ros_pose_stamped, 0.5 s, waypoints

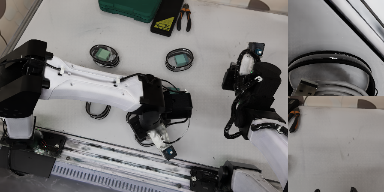R 340 -280 126, 91 6 -42, 7 -100 0, 28. L 110 -53 35, 0 -1 -100, -69 73 -1, 57. Camera -85 -81 698, 42 10 -90, 22 -98 0
right_pose: {position: {x: 0.3398, y: -0.2800, z: 0.1262}, orientation: {x: -0.842, y: -0.028, z: -0.539, w: 0.016}}
right_gripper: {position: 0.0278}
left_pose: {position: {x: 0.1098, y: -0.0528, z: 0.0347}, orientation: {x: 0.369, y: -0.930, z: 0.007, w: 0.001}}
left_gripper: {position: 0.0570}

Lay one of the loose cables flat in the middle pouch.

right_pose: {position: {x: 0.3398, y: -0.2800, z: 0.1260}, orientation: {x: -0.842, y: -0.028, z: -0.538, w: 0.016}}
right_gripper: {position: 0.0279}
left_pose: {position: {x: 0.1099, y: -0.0520, z: 0.0136}, orientation: {x: 0.370, y: -0.929, z: -0.007, w: 0.001}}
left_gripper: {position: 0.0505}
